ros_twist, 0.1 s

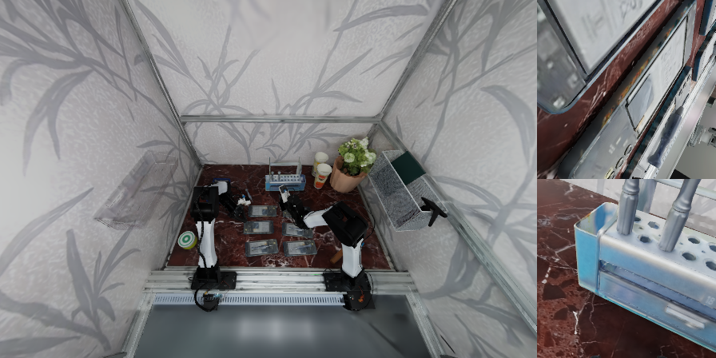R 428 -23 86, 87 35 -35, 42 -89 15, 30. L 287 190 43, -48 -67 -57, -18 -55 81, 4. Camera -111 53 895, 63 1 -77, 1 -100 0

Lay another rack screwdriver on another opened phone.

right_twist: {linear: {x: 0.059, y: 0.000, z: -0.032}, angular: {x: 0.39, y: -0.32, z: -0.24}}
right_gripper: {position: 0.030}
left_twist: {linear: {x: 0.000, y: 0.002, z: -0.005}, angular: {x: 0.00, y: 0.00, z: 0.00}}
left_gripper: {position: 0.004}
